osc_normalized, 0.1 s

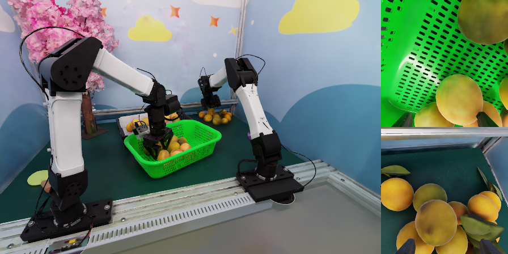R 577 -340 98, 57 -45 -69, -32 -89 31, 62. L 193 41 65, 7 -3 -100, 74 -66 7, 66. Camera -402 90 432, 88 -26 -40, -28 -96 0

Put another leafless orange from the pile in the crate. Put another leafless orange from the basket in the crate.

[0.022, -0.010, -0.029, 0.000, 0.000, 0.000, -0.31, 0.005, -0.001, -0.039, 0.003, 0.006, 0.002, -0.39]
